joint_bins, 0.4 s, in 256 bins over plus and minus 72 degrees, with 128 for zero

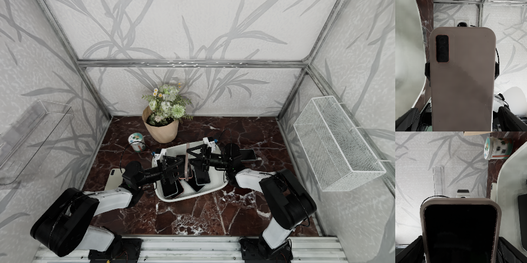R joints 27 101 43 55 -53 89, 321 5 197, 19 98 -3, -2 -2 -100, 77. L joints -24 87 23 64 47 -93, 275 43 193, 32 -95 1, 3 2 100, 87. Camera -60 -28 847, 62 0 -78, 0 -100 0

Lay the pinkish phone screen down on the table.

128 128 128 128 128 128 162 128 128 129 127 128 128 255
